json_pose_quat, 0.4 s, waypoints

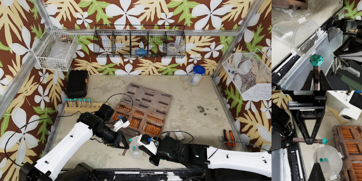R 103 38 193, 31 81 -50, 93 -36 0, 2. L 113 107 182, -27 -71 -65, -26 -59 76, 10. Camera -116 60 885, 63 0 -78, 0 -100 0
{"right": {"position": [0.103, 0.038, 0.193], "rotation": [0.283, -0.714, -0.491, -0.411], "gripper": 0.002}, "left": {"position": [0.113, 0.107, 0.182], "rotation": [0.415, 0.890, -0.176, -0.070], "gripper": 0.010}}

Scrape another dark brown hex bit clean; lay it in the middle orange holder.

{"right": {"position": [0.104, 0.039, 0.188], "rotation": [0.278, -0.718, -0.494, -0.404], "gripper": 0.000}, "left": {"position": [0.093, 0.080, 0.184], "rotation": [0.444, 0.877, -0.160, -0.089], "gripper": 0.000}}
